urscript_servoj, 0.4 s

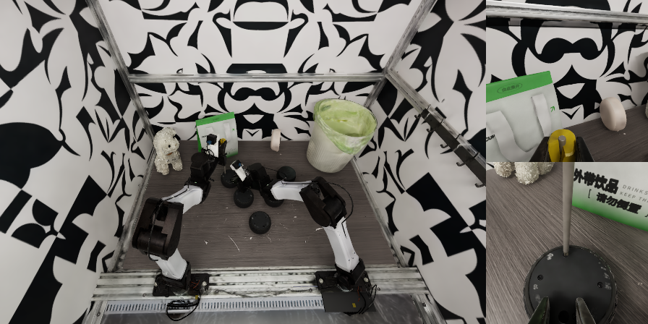R joints 40 130 82 18 -10 -6, 443 110 57, 53 69 -50, 79 -61 -1, 23. L joints -13 95 52 48 8 0, 483 159 267, 92 -39 5, -39 -92 0, 22. Camera -129 98 898, 63 -3 -78, -2 -100 2
servoj([0.7010, 2.2756, 1.4384, 0.3129, -0.1792, -0.1062]) # right
rq_move(194) # right
servoj([-0.2329, 1.6658, 0.9099, 0.8399, 0.1407, -0.0072]) # left
rq_move(196) # left

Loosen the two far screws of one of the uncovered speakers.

servoj([0.7013, 2.2841, 1.4253, 0.2967, -0.1804, -0.1104]) # right
rq_move(195) # right
servoj([-0.4307, 1.6964, 0.9265, 0.7658, -0.5087, 0.0461]) # left
rq_move(255) # left
